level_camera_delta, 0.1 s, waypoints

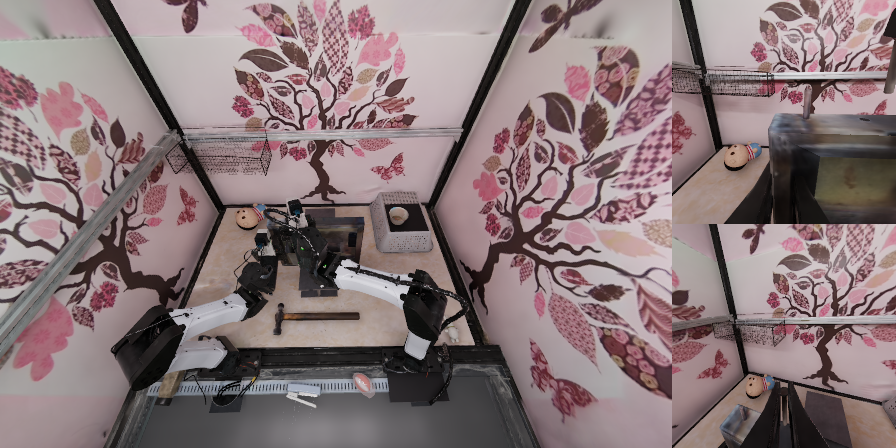R -143 495 481, -35 -15 92, 93 4 36, 10. L -223 609 475, -2 -17 99, 100 1 2, 18. Camera 899, -1 76 65, 100 1 0

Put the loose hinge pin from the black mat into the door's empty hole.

R489504501501503502490 L500500500500501500482
